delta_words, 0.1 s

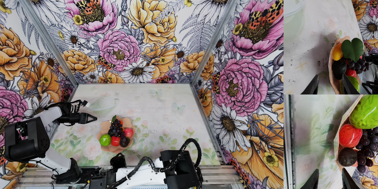R -116 710 133, -10 74 67, -20 -67 71, 39. L -316 686 363, 82 53 23, 57 -73 -36, 41. Camera 797, 0 76 64, 100 0 0

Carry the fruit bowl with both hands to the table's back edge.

R left 13 up 11 away 3 tipaway 4 tipleft 3 open 1 L right 0 close 1
